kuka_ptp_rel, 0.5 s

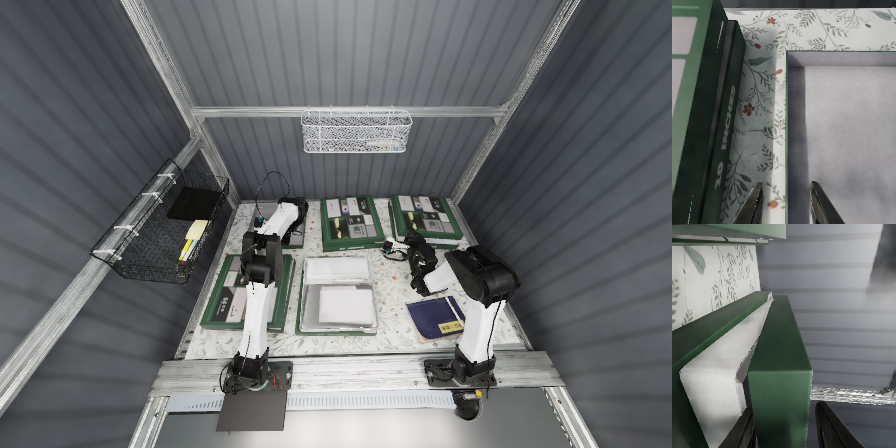R joints 14 118 36 77 18 -88, 469 -242 93, 99 -7 -11, 11 -2 99, 39. L joints -10 141 124 -81 -39 -104, 462 329 68, 0 64 -77, 100 0 0, 29. Camera -46 68 798, 63 0 -78, -1 -100 -1

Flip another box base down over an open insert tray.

R: PTP_REL {A1 1.29, A2 -0.92, A3 -2.41, A4 1.69, A5 1.33, A6 0.31}
R: GRIP(36.6)
L: GRIP(29.7)
